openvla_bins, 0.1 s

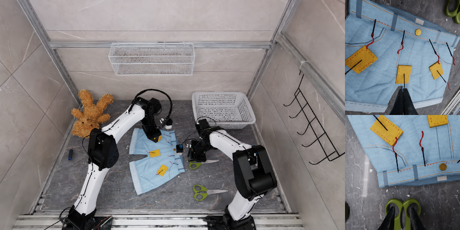R 88 219 886, -44 59 68, -7 -78 63, 23. L -89 133 917, 21 74 63, 44 51 -74, 0. Camera 883, 1 -65 -76

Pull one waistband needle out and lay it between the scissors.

126 130 128 128 127 128 61 128 128 128 128 128 128 0
